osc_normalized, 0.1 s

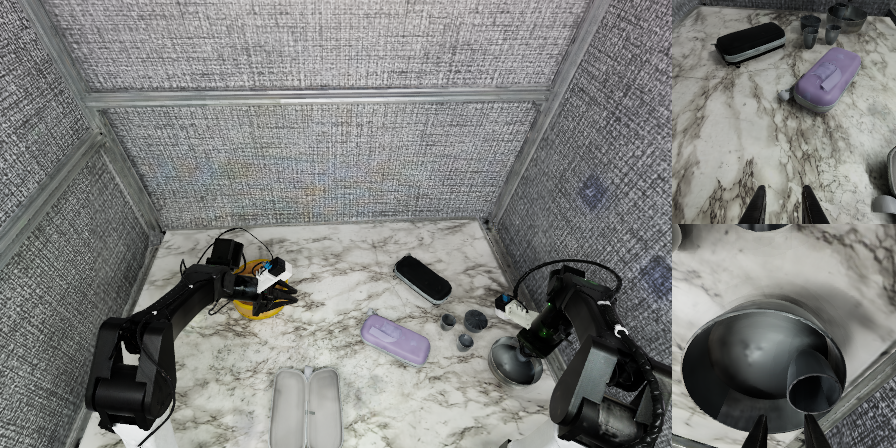R 250 -458 83, 0 0 -100, 53 -85 0, 22. L 387 100 142, 7 -89 -45, -100 -9 2, 21. Camera -64 19 864, 69 -4 -72, -5 -100 1

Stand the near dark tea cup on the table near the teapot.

[0.000, 0.000, 0.000, 0.000, 0.000, 0.000, 0.53, -0.001, 0.000, 0.002, 0.000, 0.000, 0.000, 0.52]
